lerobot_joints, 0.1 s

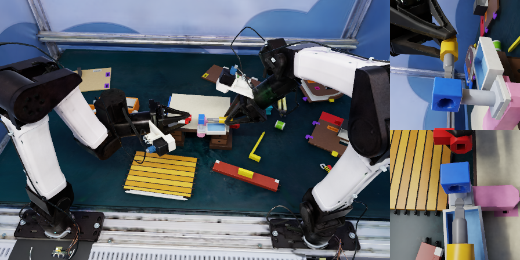R joints 18 86 63 -53 -44 -62, 245 -105 145, -6 71 -70, 99 -4 -12, 18. L joints -31 100 21 78 45 84, 248 15 137, 23 -97 -3, -12 0 -99, 17. Camera -296 -34 686, 67 3 -74, 4 -100 0
{"right_j1.pos": 17.8, "right_j2.pos": 85.5, "right_j3.pos": 62.7, "right_j4.pos": -52.5, "right_j5.pos": -43.9, "right_j6.pos": -61.6, "right_grip.pos": 19, "left_j1.pos": -30.6, "left_j2.pos": 99.8, "left_j3.pos": 21.1, "left_j4.pos": 78.4, "left_j5.pos": 45.2, "left_j6.pos": 83.9, "left_grip.pos": 17}

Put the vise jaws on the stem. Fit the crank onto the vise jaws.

{"right_j1.pos": 18.4, "right_j2.pos": 85.3, "right_j3.pos": 62.9, "right_j4.pos": -52.2, "right_j5.pos": -43.8, "right_j6.pos": -60.8, "right_grip.pos": 0, "left_j1.pos": -30.7, "left_j2.pos": 99.9, "left_j3.pos": 21.1, "left_j4.pos": 78.4, "left_j5.pos": 45.2, "left_j6.pos": 84.0, "left_grip.pos": 0}
